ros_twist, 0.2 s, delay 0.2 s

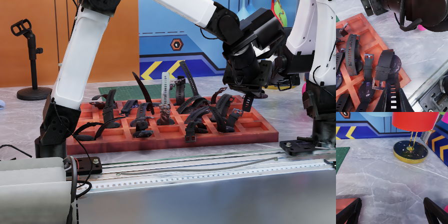R 374 -317 82, 91 -15 -40, -14 -99 4, 96. L 103 -169 125, 55 -46 -70, -61 -79 3, 19. Camera -1071 299 471, 93 -21 -30, -22 -98 0

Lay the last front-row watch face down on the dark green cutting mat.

right_twist: {linear: {x: 0.000, y: 0.000, z: 0.000}, angular: {x: 0.00, y: 0.00, z: 0.00}}
right_gripper: {position: 0.096}
left_twist: {linear: {x: 0.125, y: 0.046, z: 0.066}, angular: {x: -0.01, y: -0.01, z: -0.19}}
left_gripper: {position: 0.014}
